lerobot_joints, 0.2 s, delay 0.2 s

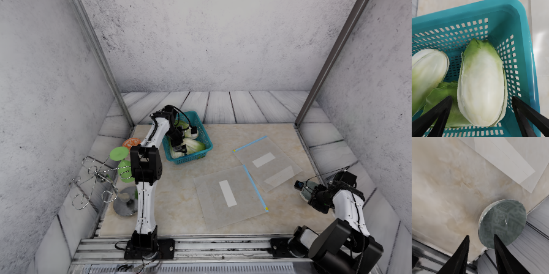R joints -40 62 37 -50 -11 -95, 179 -416 83, 32 -4 -95, 78 -56 29, 42. L joints -7 133 126 -72 21 72, 485 191 118, 13 -37 -92, -98 -19 -7, 96. Camera -134 73 878, 66 -1 -75, -1 -100 0
{"right_j1.pos": -39.8, "right_j2.pos": 62.0, "right_j3.pos": 37.1, "right_j4.pos": -50.2, "right_j5.pos": -10.6, "right_j6.pos": -94.6, "right_grip.pos": 44, "left_j1.pos": -6.8, "left_j2.pos": 133.3, "left_j3.pos": 125.8, "left_j4.pos": -71.8, "left_j5.pos": 21.0, "left_j6.pos": 72.2, "left_grip.pos": 99}

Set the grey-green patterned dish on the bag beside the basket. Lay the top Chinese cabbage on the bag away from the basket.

{"right_j1.pos": -39.0, "right_j2.pos": 63.8, "right_j3.pos": 33.3, "right_j4.pos": -44.1, "right_j5.pos": -9.8, "right_j6.pos": -93.0, "right_grip.pos": 44, "left_j1.pos": -8.1, "left_j2.pos": 133.6, "left_j3.pos": 125.0, "left_j4.pos": -68.7, "left_j5.pos": 20.5, "left_j6.pos": 70.9, "left_grip.pos": 99}
